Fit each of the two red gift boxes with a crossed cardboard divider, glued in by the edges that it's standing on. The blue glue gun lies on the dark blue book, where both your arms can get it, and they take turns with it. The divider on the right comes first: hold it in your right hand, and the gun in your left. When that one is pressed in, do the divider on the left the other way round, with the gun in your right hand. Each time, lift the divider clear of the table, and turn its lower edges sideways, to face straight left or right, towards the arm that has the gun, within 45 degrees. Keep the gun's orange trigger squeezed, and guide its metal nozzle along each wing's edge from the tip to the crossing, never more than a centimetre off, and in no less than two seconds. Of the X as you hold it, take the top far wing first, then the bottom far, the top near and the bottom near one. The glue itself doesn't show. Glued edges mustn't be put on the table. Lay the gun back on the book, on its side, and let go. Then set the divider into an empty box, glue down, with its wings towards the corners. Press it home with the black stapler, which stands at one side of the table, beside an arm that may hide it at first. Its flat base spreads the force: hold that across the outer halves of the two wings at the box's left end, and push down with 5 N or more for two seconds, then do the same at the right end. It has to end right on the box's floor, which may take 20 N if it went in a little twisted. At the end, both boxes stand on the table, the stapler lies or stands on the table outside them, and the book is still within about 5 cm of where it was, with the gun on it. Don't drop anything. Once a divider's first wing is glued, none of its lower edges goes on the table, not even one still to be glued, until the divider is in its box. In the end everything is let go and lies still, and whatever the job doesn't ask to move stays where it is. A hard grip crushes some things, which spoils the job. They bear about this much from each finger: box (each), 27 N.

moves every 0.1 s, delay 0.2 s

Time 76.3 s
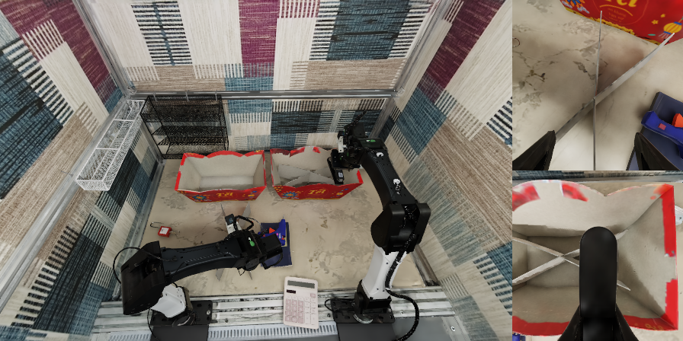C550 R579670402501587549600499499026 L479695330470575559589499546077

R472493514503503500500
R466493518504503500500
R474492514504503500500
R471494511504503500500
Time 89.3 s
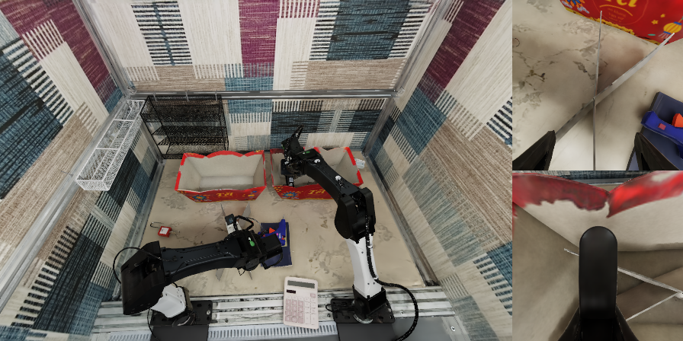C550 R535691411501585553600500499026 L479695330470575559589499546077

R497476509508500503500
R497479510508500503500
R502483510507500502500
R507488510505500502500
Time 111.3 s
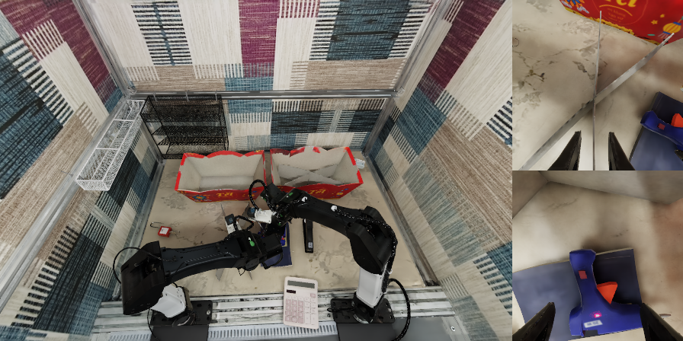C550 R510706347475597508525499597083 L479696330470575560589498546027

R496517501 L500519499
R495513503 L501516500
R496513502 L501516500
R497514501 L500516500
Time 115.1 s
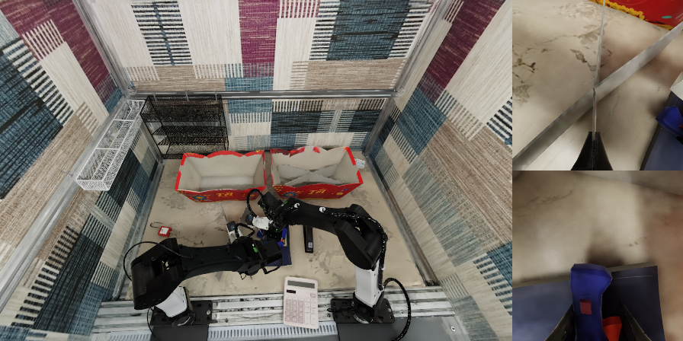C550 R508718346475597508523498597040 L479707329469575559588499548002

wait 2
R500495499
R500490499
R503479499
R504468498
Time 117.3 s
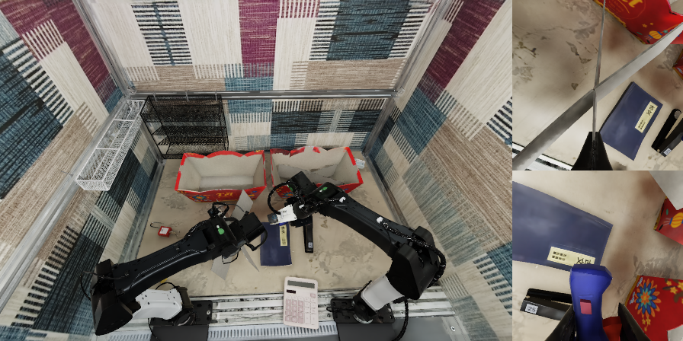C550 R526686349470593524472468590040 L479681328494587549579475555002

R495469479514471506490 L515451506499502470499
R493469478515471506490 L514449508501502470499
R491469478515471505490 L514447510503503469499
R487469478516471505490 L513445514506503469499
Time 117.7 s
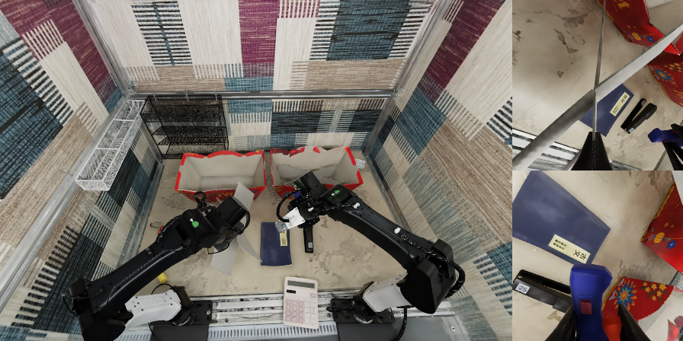C550 R528678346465589529449456574040 L479668329516588545567457561002

R484469477516471505490 L514444518508504469499
R483470477516472505490 L515440523512506468499
R483469478516472505490 L516436528515507468499
R485475483512479505490 L519444524515508474499
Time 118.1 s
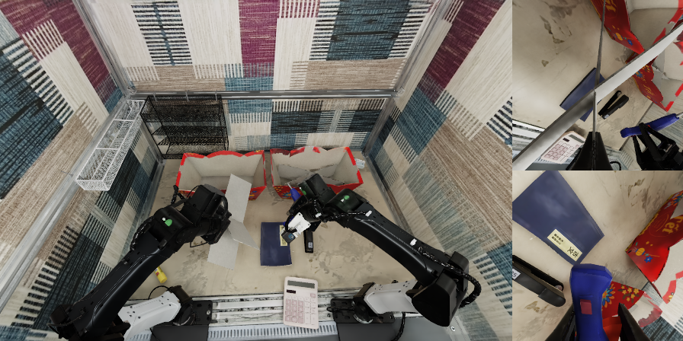C550 R527672341459585532433448553040 L476658332533583546552444565002

R485474484513480505490 L519441524517510475499
R484473484513481506490 L517439524518511475499
R484470485513481506490 L513439525518510476499
R482469488512484507490 L513440523519511478499
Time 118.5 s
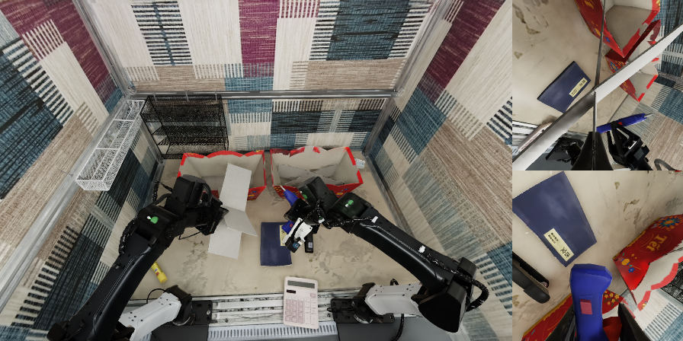C550 R525669337454583532424445535040 L475650337547573549539433563002

R480471492510487507490 L515444520518512481499
R479470493509489508490 L514448519517512483499
R479471495508491508490 L514452518517511485499
R481475496507492507490 L513455516517511487499
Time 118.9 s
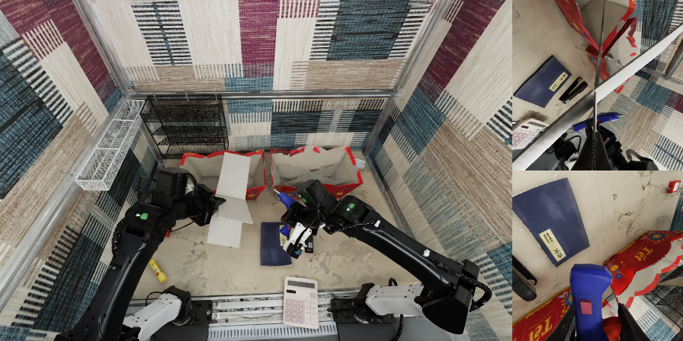C550 R522666334451581532420444521040 L474641341558563552529425559002

R483478497506493507490 L512457514516510489499
R483479498505494507490 L510458514516509489499
R482479498505495508490 L510458514516509490499
R480479499504495508490 L509459514516509490499
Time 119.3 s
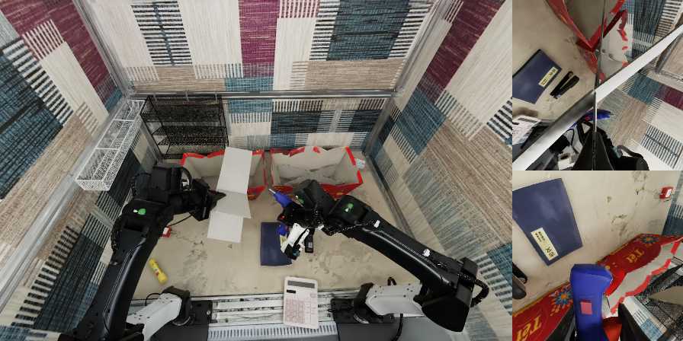C550 R519664333450580532419443516040 L474638343563558551525422557002

R482479498504495508490 L509460513516508491499
R484478499504496509490 L509463512516508492499
R487478498504496509490 L509466510515507493499
R488479498504496509490 L509467510515507494499
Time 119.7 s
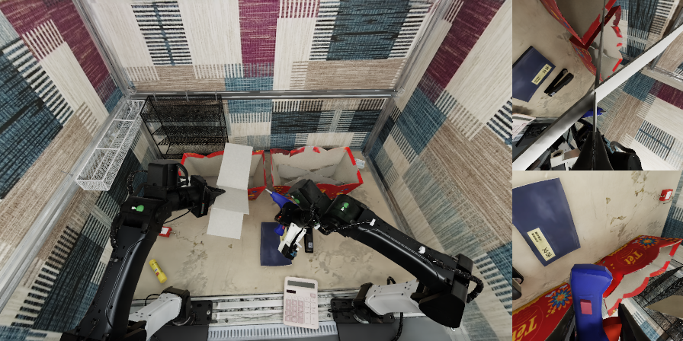C550 R517664334450581532418444515040 L474635344567554551522420556002

R488479498504496509490 L509468510515506494499
R488479498504496509490 L508468510515506495499
R489480498503496509490 L507471509514505495499
R492483498503497508490 L506477508512504496499
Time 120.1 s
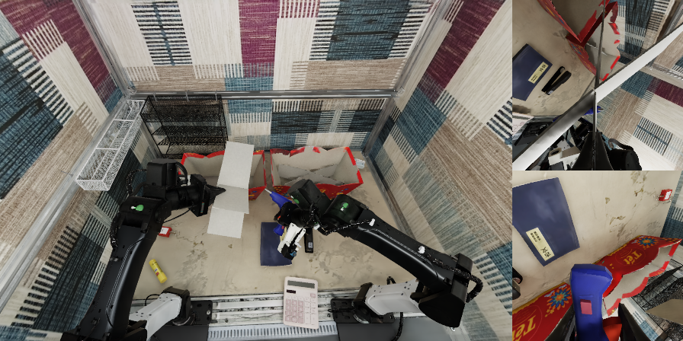C550 R516663334450580532419444514040 L474633344569551551521418554002

R495487497502497506490 L504484506508502498499
R498491497501498503490 L502490504506501499499
R499497498 L501495503503500500499
L500498502
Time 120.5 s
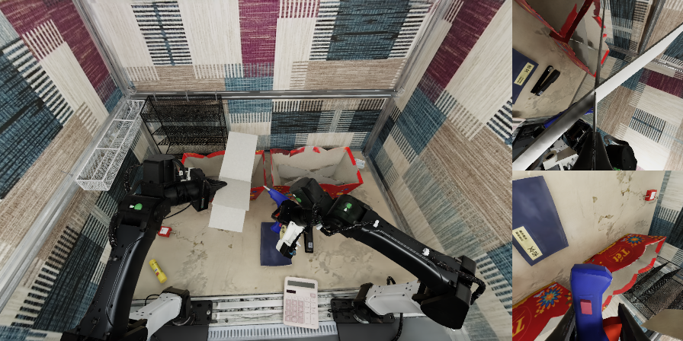C550 R514659334445576534422438511040 L476628346573545552520413546002

R500503500
R500503500
R501503500
R501503500
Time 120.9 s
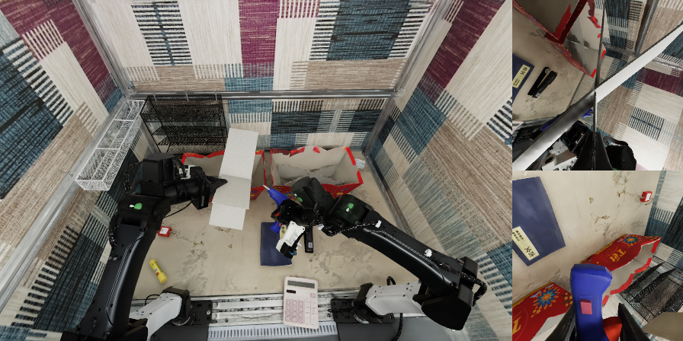C550 R514658333443575533423437510040 L476626347573543553520412543002

R501503500
R501503500
R501503500
R501503500 L500502499
R501503500 L500502499
R499500504499501500490 L500502500
R498498508499502500490 L499502500
R496491520498505502490 L499502500
R495485529498507504490
R497481538497509506490
R498481540496510507490
R499482537495509506490
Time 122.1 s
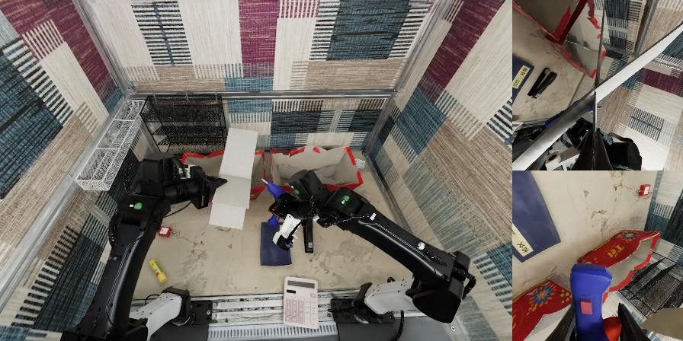C550 R512656338443575534424436512040 L476626347573543553520412543002

R498483536495509507490
R498482535495509507490
R499483535495509507490
R497482537495509507490
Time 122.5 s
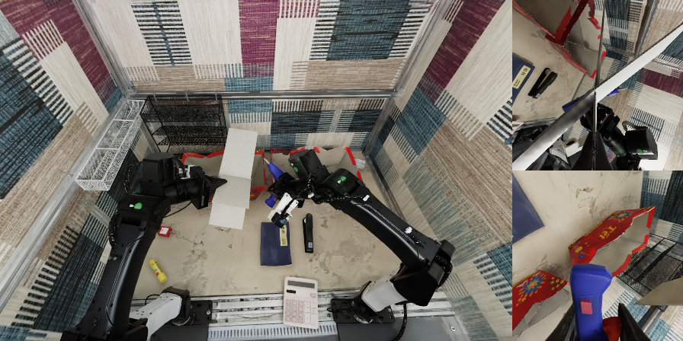C550 R511649351442572539429432520040 L476626347573543554520412543002

R496483537495509508490
R495485534495508507490
R491487531496506507490
R486488529497504507490
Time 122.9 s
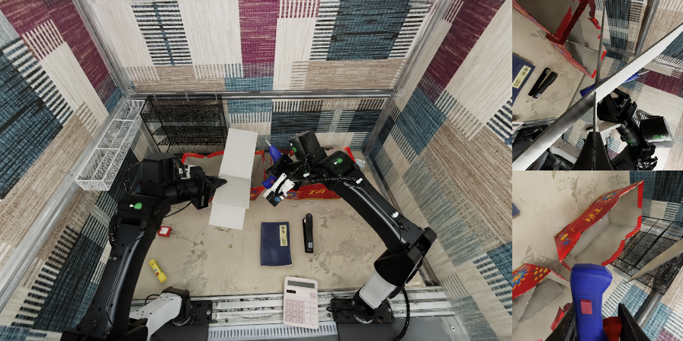C550 R509642366441568544437428528040 L476627347573543553520412543002

R486492522497502506490
R490495516497501505490
R496501505497501503490
R500503498498500501490
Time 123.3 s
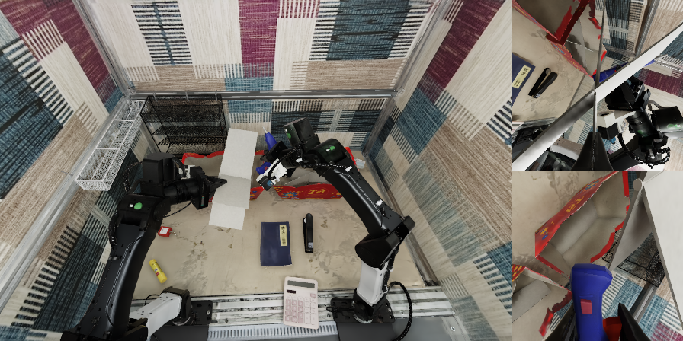C550 R505637375439565546442424529040 L476627347573543553520412543002

R500506491499499499490
R500510485500498497490
R500506485502498497490
R501495486505498499490
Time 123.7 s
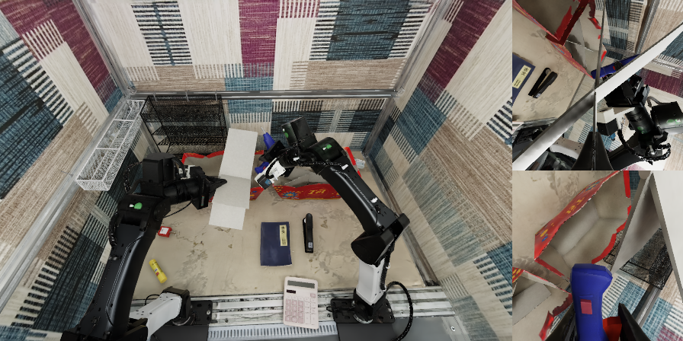C550 R503641376439567543441426532040 L476627347573543553520412543002

R503485493507499501490
R505483498507501502490
R505486501506501502490
R504489501505501502490
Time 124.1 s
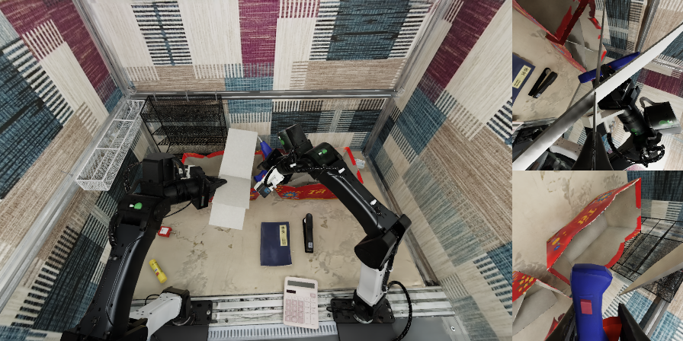C550 R502644371440570540437429531040 L476627347573543553520412543002

R504490500504501502490
R504489500504501502490
R504489498504501501490
R503493497503501501490
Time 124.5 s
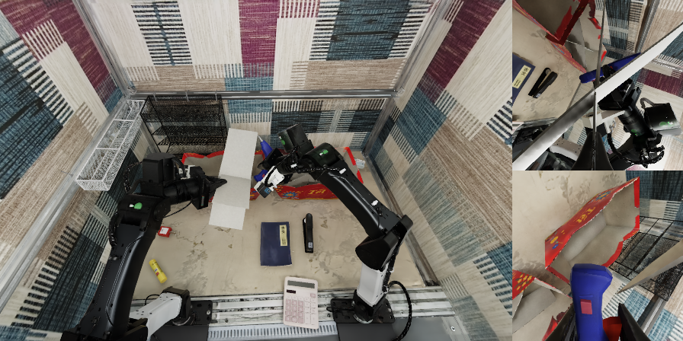C550 R502643371440569541437428529040 L476627347573543553520412543002

R502500494501500499490
R500507492
R499510488499498497490
R500510486499497497490
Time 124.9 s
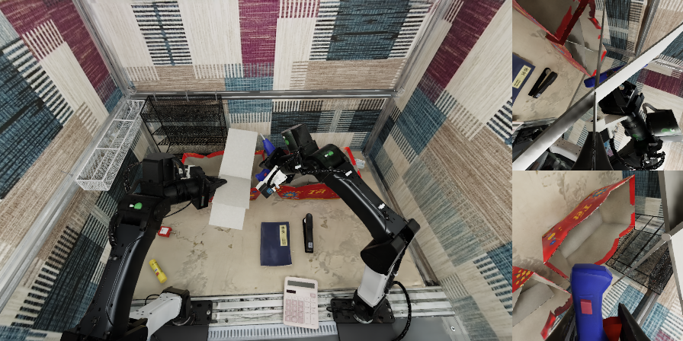C550 R504641370439567544438426527040 L476627347573543553520412543002

R500508484500497497490
R500508484501497497490
R500508484501497497490
R500509485500497497490
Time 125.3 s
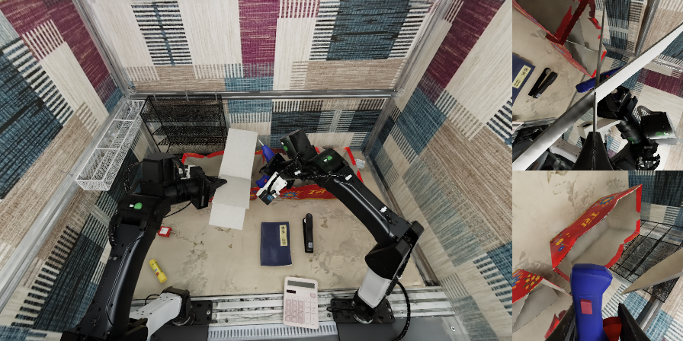C550 R504644365441569541435429527040 L476627347573543553520412543002

R500509487500497497490
R501510486500497497490
R500511486500497497490
R500511485500497497490
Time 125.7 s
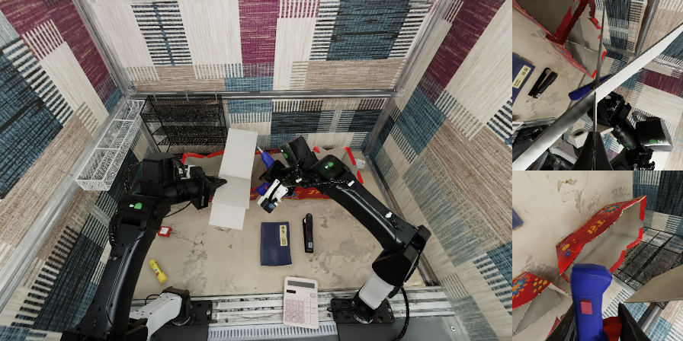C550 R504646360441571539432430524040 L476627347573543553520412543002

R500510486501497497490
R500511486501497497490
R501511486501497497490
R501511486500497497490
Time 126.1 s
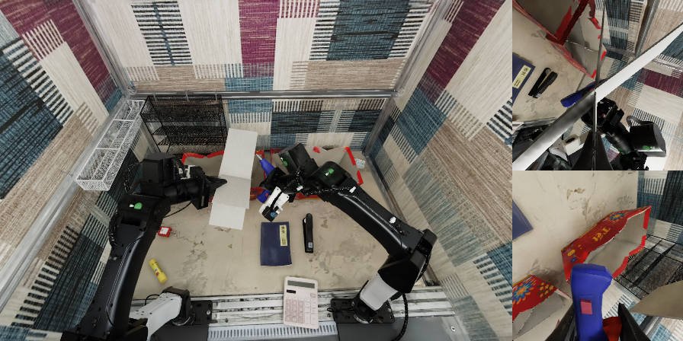C550 R504649354442572537430432521040 L476627347573543553520412543002

R501511486500497497490
R501511486500497497490
R501512486500497497490
R501513486501497497490
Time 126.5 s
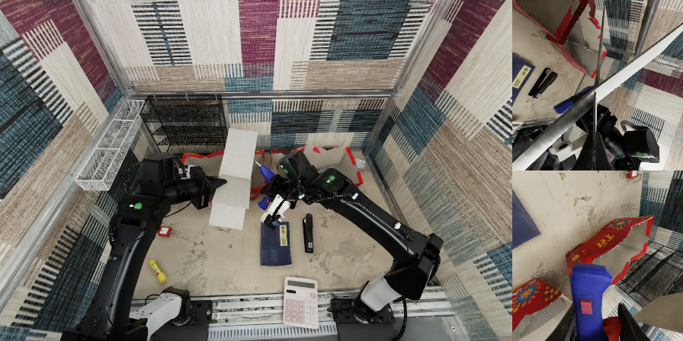C550 R505651350442573535428433519040 L476627347573543553520412543002

R501513487501497496490
R501513487501497496490
R500509493500498497490
R501509493500498497490
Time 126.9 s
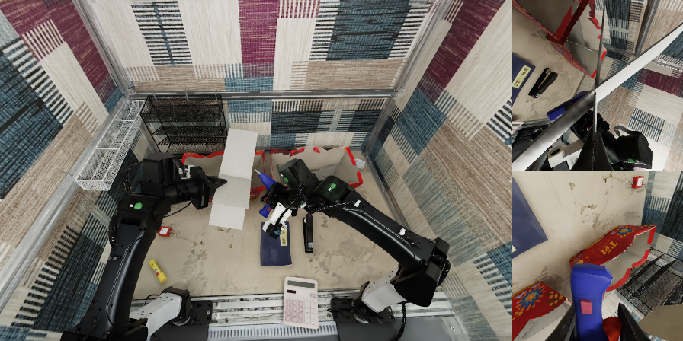C550 R505654344442574534425435515040 L476627347573543553520412543002

R501509493500498497490
R501510491500498497490
R501509490500498498490
R501508492500498498490
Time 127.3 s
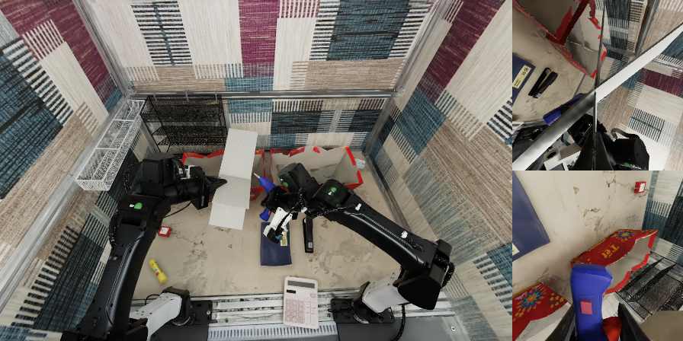C550 R505655342443575533424436513040 L476627347573543553520412544002

R501507494
R500507495500498498490
R500508495
R500508496
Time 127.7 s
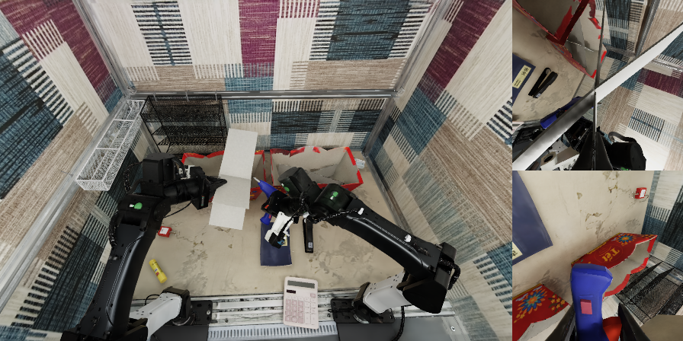C550 R506656339442575532424436510040 L476627347573543553520412544002

R500507498
R500506499
R500506500
R500506499
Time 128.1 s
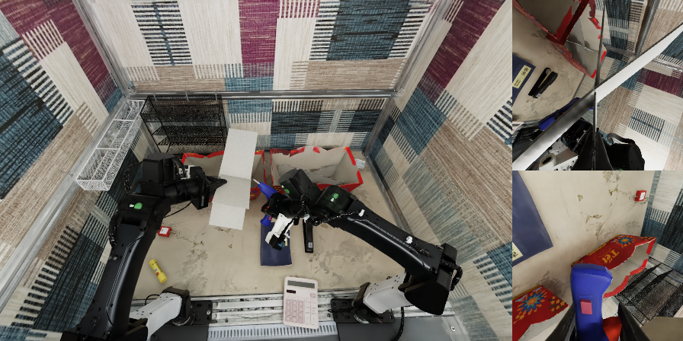C550 R506656338442575532423437509040 L476627347573543553520412544002

R500505500
R500505500
R500505500
R500505500
R500504500
R500504500
R500503500
R500503500
R500503500
R500503500
R500503500
hold
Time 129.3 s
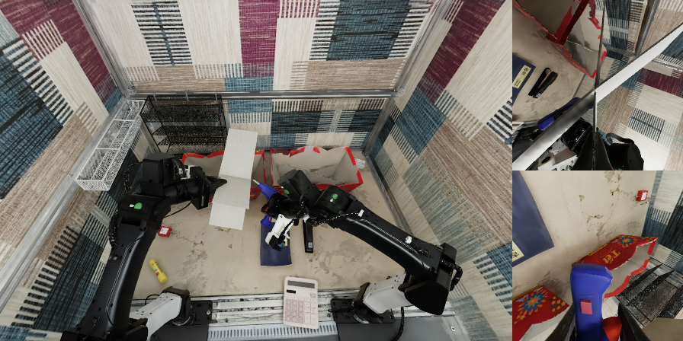C550 R506657338442575532423437509040 L476627347573543553520412544002

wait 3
R505502501500501499490
R510504502499503499490
R517508513496507499490
R521510523493511499490
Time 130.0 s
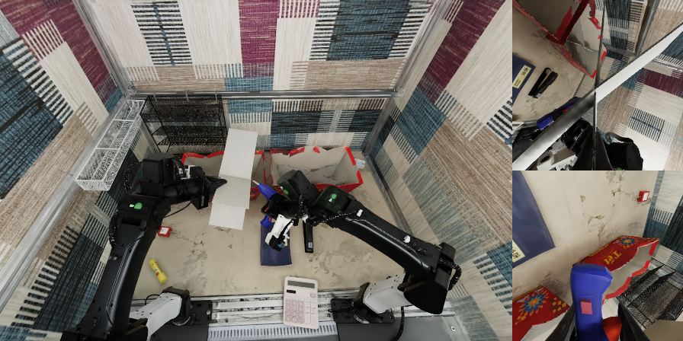C550 R506658338443576531422438510040 L476627347573543553520412544002

R515509535491513501490
R503511539488512501490
R492508540487510503490
R491499527491507505490
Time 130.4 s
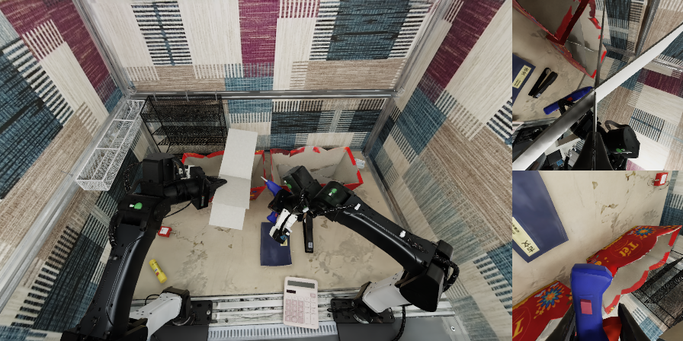C550 R512664346450580532421442522040 L476627347573543553520412544002

R492496526492507506490
R492496527491508506490
R488498537489509506490
R492500528491508504490
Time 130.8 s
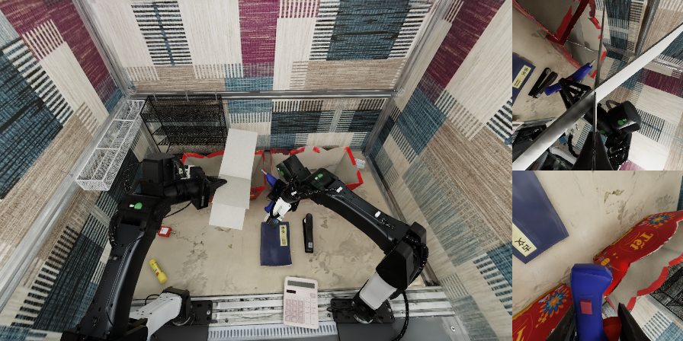C550 R510668357453584529423445534040 L476627347573543553520412544002

R488502523492506504490
R482499521492504505490
R483494517495502506490
R485495513496502506490
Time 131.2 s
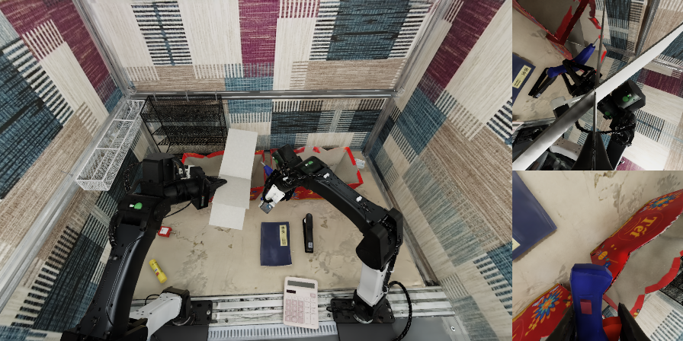C550 R507671368455585527427447544039 L476627347573543553520412544002

R491495505495501505490
R493490502498501505490
R495489499499500504490
R498489490501498503490
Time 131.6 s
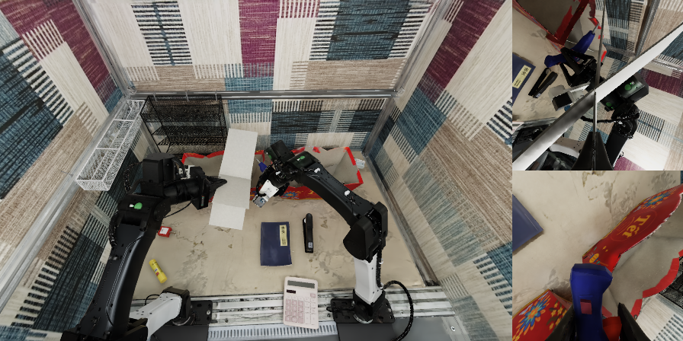C550 R502672373453585525428447545039 L476627347573543553520412544002

R498487485504496502490
R499486484505496502490
R498478486507496502490
R498472494508497504490
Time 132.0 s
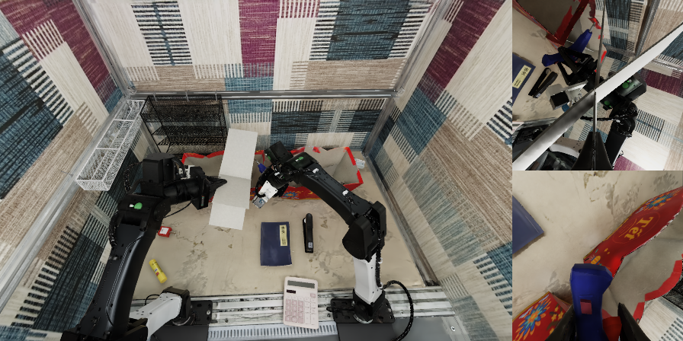C550 R502674371454586523427449545039 L476627347573543553520412544002

R500474499507499504490
R502479500505500504490
R502481499504500503490
R502482499504500503490
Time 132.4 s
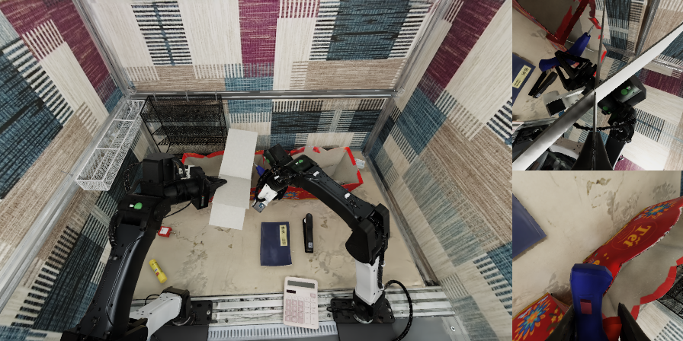C550 R501673369453585524426447541039 L476627347573543553520412544002

R502481499504500503490
R502482497504500503490
R502486496503500502490
R501493494
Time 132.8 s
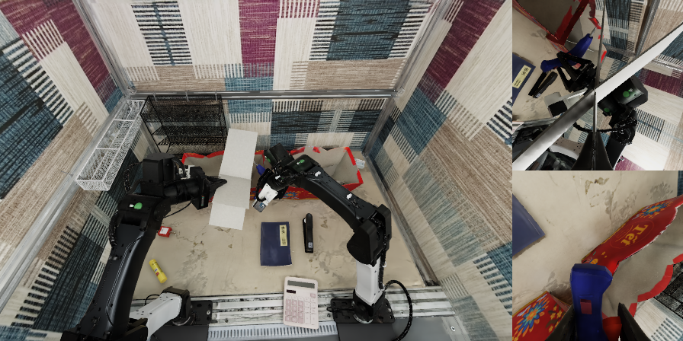C550 R501670369452584526426446540039 L476627347573543553520412544002

R500498492501498500490
R500500489
R500497487502497499490
R500494486503497500490
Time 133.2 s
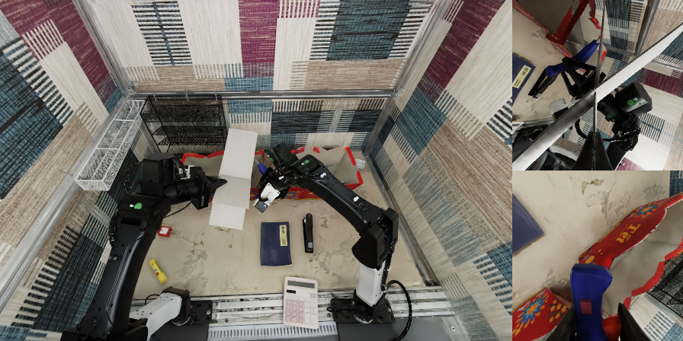C550 R502667367451583527427444539039 L476627347573543553520412544002

R500493486504497500490
R500494487504497500490
R499495488504497500490
R499496489503497500490
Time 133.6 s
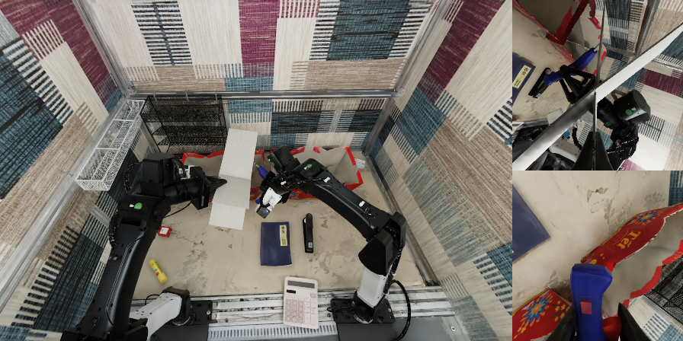C550 R503666361451583527425444535039 L476627347573543553520412544002

R499496488503497500490
R499495488503497500490
R499496488504496500490
R499496488504496500490
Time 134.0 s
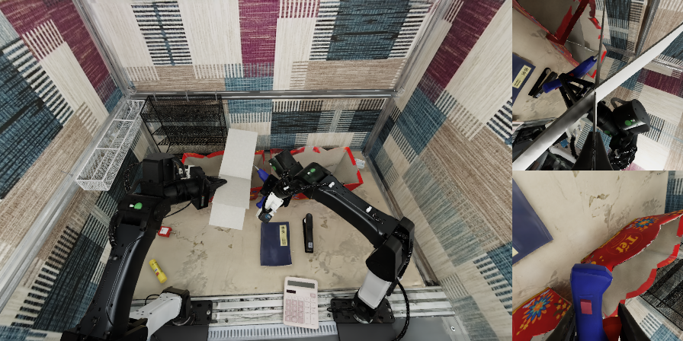C550 R503664357450582528424443531039 L476627347573543553520412544002

R500496489504497500490
R499496489504497500490
R499496489504497501490
R499497489504497501490
